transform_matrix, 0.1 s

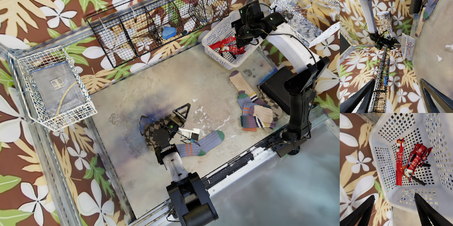R 577 -319 189, 53 -27 -80, -83 1 -56, 80. L 353 121 197, 36 -93 -1, -1 1 -100, 90. Camera 207 288 856, 25 -14 -96, -50 -87 0
right matrix: -0.161 -0.831 0.533 0.577 -0.964 0.015 -0.267 -0.319 0.214 -0.556 -0.803 0.189; gripper: 0.080
left matrix: -0.932 -0.015 0.362 0.353 -0.362 0.005 -0.932 0.121 0.012 -1.000 -0.010 0.197; gripper: 0.090

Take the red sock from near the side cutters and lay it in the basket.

right matrix: -0.182 -0.823 0.538 0.547 -0.959 0.027 -0.283 -0.308 0.219 -0.568 -0.794 0.225
left matrix: -0.932 -0.013 0.362 0.353 -0.362 0.006 -0.932 0.121 0.010 -1.000 -0.010 0.197
